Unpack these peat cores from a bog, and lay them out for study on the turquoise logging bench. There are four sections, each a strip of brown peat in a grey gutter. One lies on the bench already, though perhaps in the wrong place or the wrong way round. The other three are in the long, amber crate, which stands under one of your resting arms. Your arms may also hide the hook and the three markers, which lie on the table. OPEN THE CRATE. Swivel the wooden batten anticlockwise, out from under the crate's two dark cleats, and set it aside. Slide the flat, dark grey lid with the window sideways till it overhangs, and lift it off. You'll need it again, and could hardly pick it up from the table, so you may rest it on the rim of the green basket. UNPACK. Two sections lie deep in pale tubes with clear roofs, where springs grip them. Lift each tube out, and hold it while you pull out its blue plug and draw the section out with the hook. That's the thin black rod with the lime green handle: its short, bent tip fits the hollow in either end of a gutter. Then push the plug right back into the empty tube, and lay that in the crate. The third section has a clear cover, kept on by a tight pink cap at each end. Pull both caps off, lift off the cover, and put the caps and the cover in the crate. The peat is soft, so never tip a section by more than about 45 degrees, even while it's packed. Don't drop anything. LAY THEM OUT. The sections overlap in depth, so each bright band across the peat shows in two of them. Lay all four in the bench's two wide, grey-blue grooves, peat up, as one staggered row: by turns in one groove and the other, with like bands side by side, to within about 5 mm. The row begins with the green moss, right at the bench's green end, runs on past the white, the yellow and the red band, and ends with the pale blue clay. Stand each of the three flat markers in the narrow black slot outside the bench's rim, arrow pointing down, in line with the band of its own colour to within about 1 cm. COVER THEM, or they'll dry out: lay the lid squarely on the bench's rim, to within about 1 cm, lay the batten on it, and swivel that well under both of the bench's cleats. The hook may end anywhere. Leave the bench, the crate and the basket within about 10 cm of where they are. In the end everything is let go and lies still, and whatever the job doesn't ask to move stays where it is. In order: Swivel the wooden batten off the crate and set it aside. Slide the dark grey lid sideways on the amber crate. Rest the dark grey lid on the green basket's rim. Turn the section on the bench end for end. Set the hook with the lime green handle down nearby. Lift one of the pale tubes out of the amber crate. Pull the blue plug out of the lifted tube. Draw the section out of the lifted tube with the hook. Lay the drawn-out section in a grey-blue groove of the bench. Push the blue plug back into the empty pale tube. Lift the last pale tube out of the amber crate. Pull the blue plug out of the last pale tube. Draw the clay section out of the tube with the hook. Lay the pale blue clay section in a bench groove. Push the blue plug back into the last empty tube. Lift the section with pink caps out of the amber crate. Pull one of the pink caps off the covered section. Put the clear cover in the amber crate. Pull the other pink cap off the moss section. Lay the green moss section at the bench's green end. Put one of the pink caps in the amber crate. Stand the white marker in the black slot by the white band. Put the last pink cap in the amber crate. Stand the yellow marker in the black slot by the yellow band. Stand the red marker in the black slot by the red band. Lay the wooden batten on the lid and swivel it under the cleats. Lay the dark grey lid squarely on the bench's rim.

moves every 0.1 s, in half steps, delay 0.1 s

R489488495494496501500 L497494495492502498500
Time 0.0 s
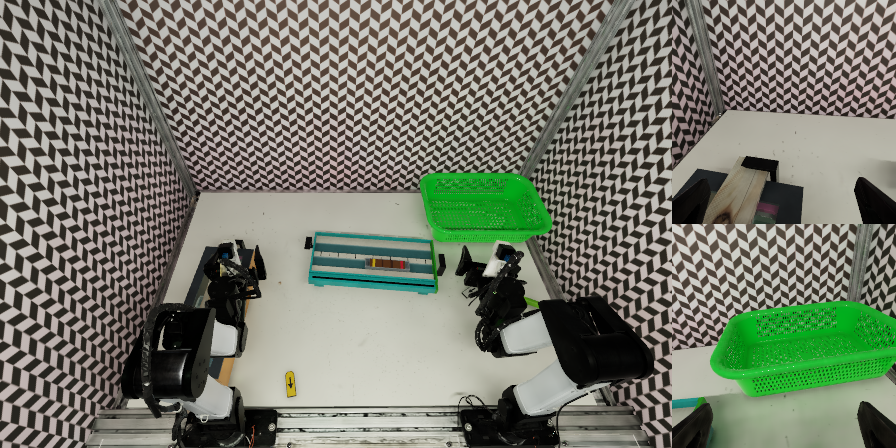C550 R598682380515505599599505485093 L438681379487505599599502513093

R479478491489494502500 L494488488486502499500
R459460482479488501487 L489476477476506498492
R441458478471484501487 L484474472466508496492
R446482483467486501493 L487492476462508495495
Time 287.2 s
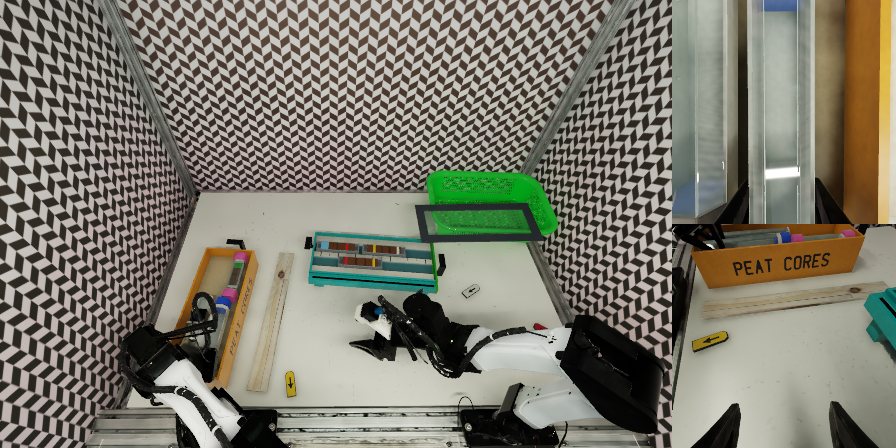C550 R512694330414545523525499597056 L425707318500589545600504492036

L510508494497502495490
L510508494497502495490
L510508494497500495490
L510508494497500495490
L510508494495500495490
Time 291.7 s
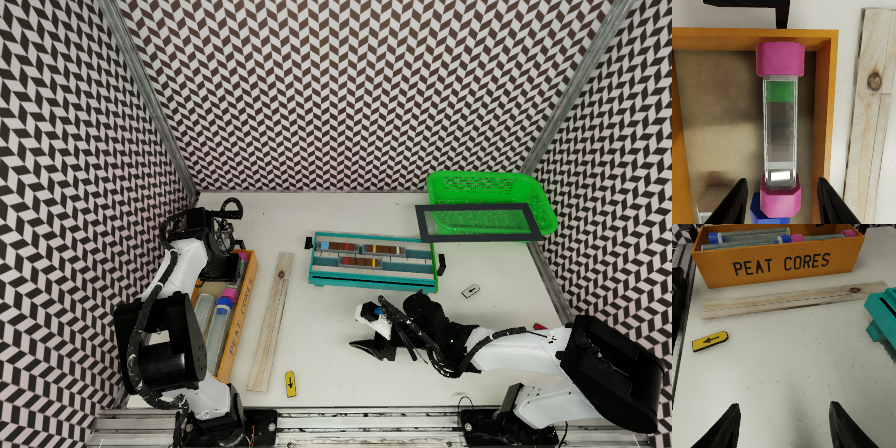C550 R512694330414545523525499597056 L432695367503596529600499492044

L497490555520500503500
L497490555520500503500
L496486551520502503500
L498484545518502504500
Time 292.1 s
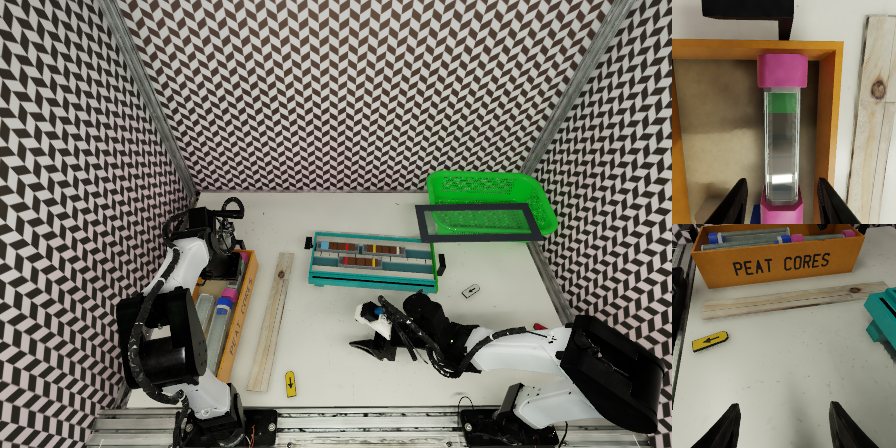C550 R512694330414545523525499597056 L431697369503595530600499492044

L499482541518502504500
L499482539518502504500
L499482539518502502500
L497482538516502502500
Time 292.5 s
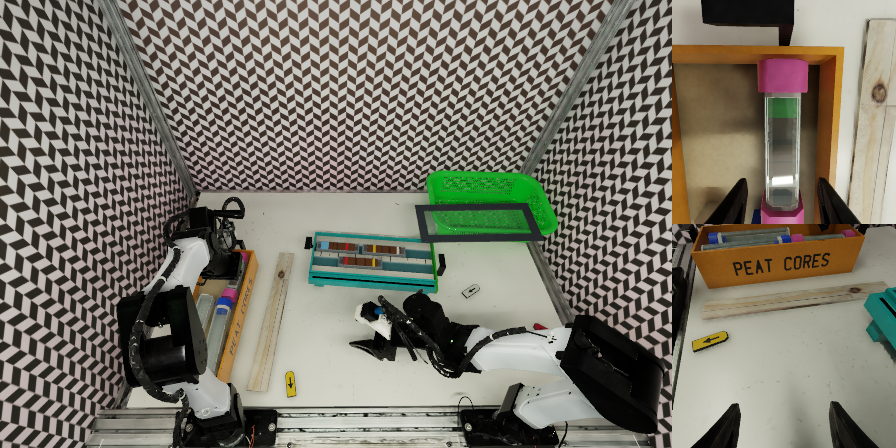C550 R512694330414545523525499597056 L432697370503595531600500492044

L499484533514502501500
L498486526512500503500
L499488520508500502500
L499490514
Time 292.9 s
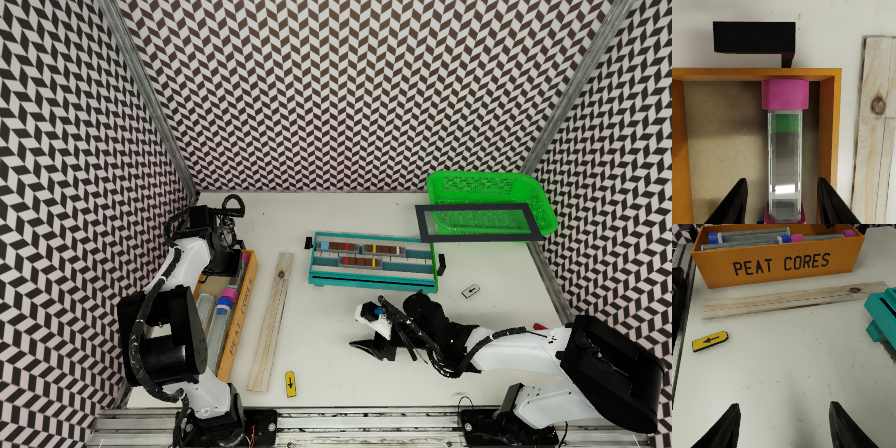C550 R512694330414545523525499597056 L431696373502593536600501491044

L498492508
L497492505
L498496501
hold
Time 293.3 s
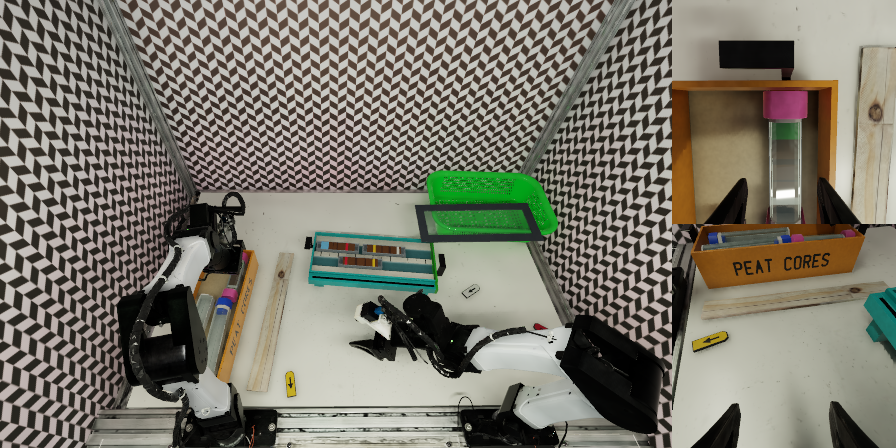C550 R512694330414545523525499597056 L431695375502593538600502491044

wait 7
L500516498
L502530500
L502544500
L500550498
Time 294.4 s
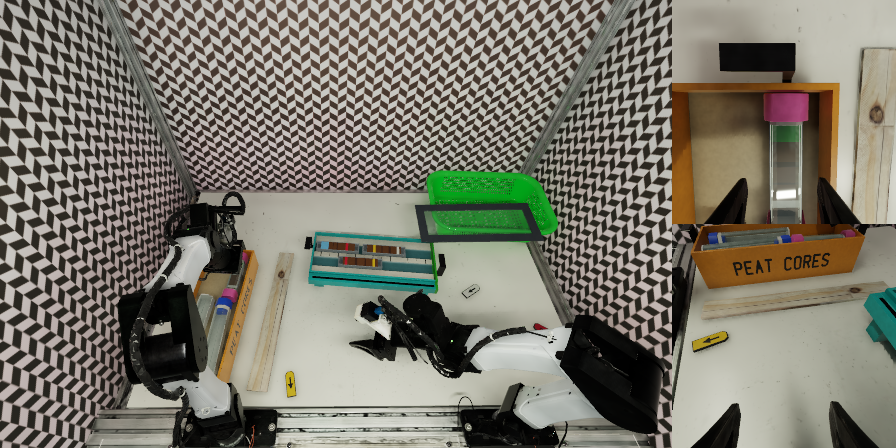C550 R512694330414545523525499597056 L431697375502593537600501491044

L500548498
L500538502
L500530502
L500528500504500501493
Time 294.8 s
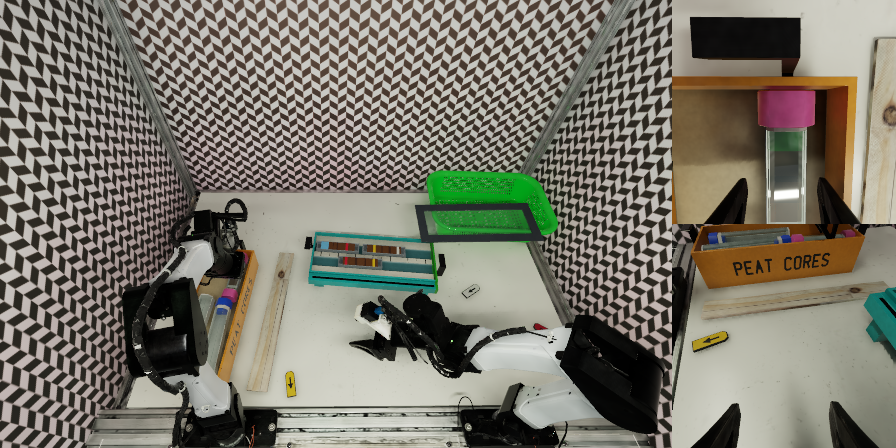C550 R512694330414545523525499597056 L431702375502593536600501491044

L500528498502500500493
L500530498
L500530498
L501524496
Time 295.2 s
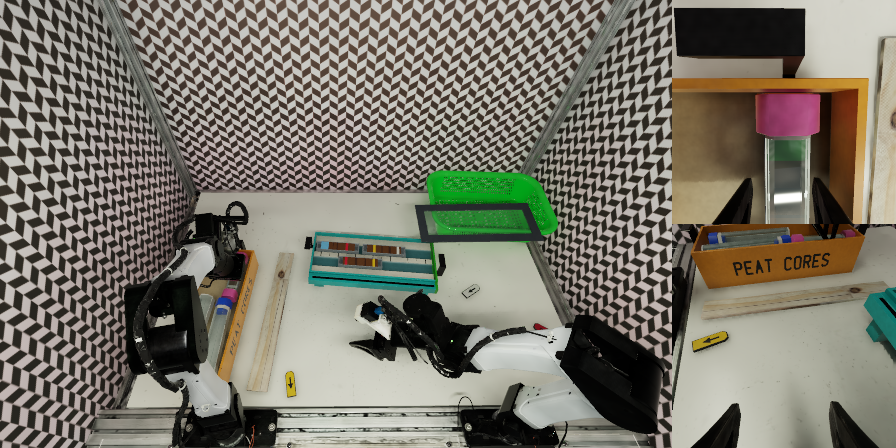C550 R512694330414545523525499597056 L431705376502593537600501491038

L501518494
L501514494
L499514494
L500514492
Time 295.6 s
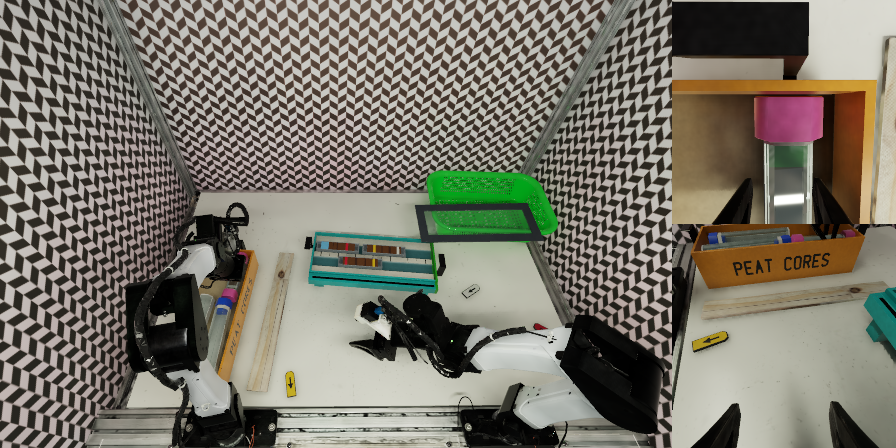C550 R512694330414545523525499597056 L431706376502593538600502491038

L502514492
L501510494
L500504498
hold
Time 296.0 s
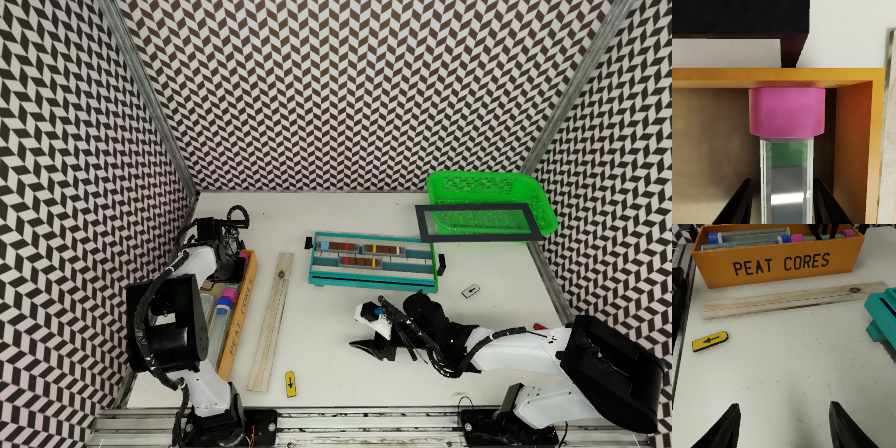C550 R512694330414545523525499597056 L431707375502593537600501491038

hold
hold
hold
L500500498500500500480
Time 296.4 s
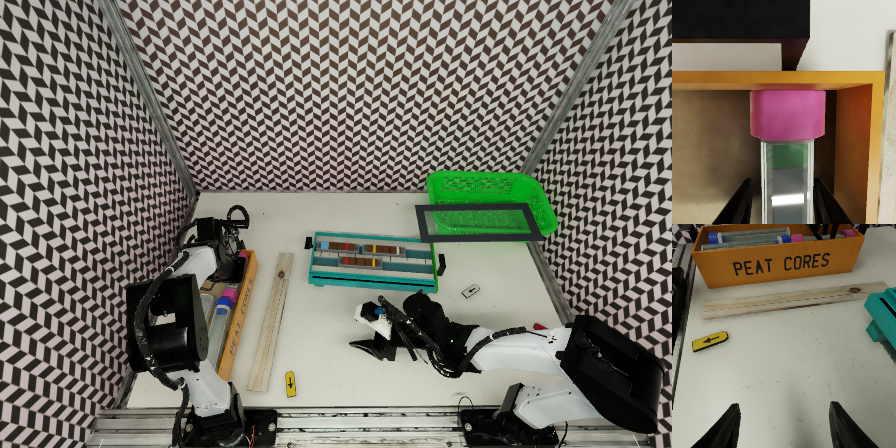C550 R512694330414545523525499597056 L431707375502593538600501491038

L500500498500500500480
L500500498500500500489
L500500498500500500489
L500500498500500500489
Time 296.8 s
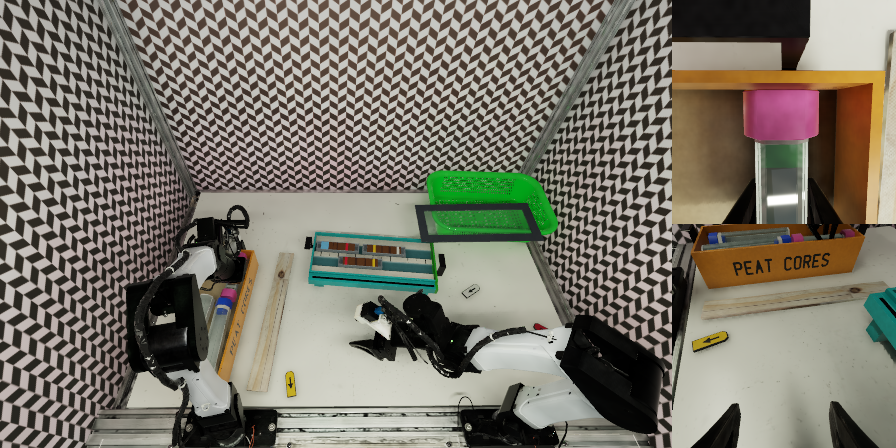C550 R512694330414545523525499597056 L431707375502593538600501492030

R495492497501506504500 L500488498
R491484494503512507500 L500478498
R481474485505526515500 L500458498
R473466475505536522500 L500440498
R465468475508546527500 L500422500
